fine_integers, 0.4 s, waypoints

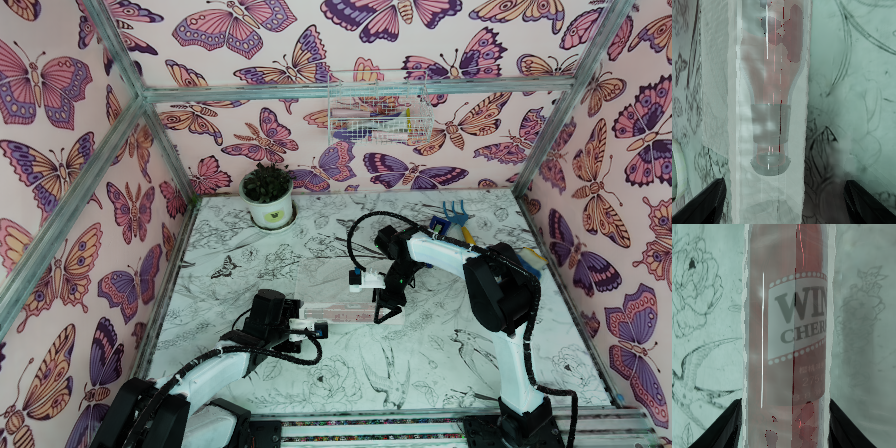R 277 -32 39, -39 42 -82, 90 -2 -44, 55. L 258 171 45, 56 -38 -74, -80 1 -60, 83. Camera -121 65 889, 64 0 -77, -2 -100 -2
27654,-3227,3929,-18949,-16770,112,5473,25797,17109,4512,-18173,20930,-10402,8286

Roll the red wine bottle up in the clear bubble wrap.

27280,-3115,3419,-18772,-16697,406,5136,25464,16824,4877,-18100,21104,-10630,8376
